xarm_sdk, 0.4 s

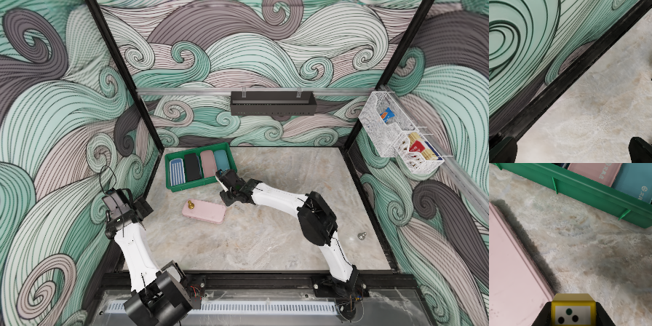R 353 138 103, 45 40 -80, 66 -75 0, 29. L 211 496 185, 46 48 -75, 71 -70 -1, 93. Camera -128 50 895, 65 1 -76, 1 -100 -1
right.set_servo_cartesian([353.2, 138.1, 103.4, -179.9, -37.1, 41.4])
right.set_gripper_position(259)
left.set_servo_cartesian([210.5, 495.8, 185.1, -179.6, -41.5, 45.2])
left.set_gripper_position(839)

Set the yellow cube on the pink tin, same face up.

right.set_servo_cartesian([328.5, 208.6, 111.1, -179.6, -38.2, 51.1])
right.set_gripper_position(0)
left.set_servo_cartesian([210.5, 495.7, 184.9, -179.6, -41.5, 45.2])
left.set_gripper_position(850)
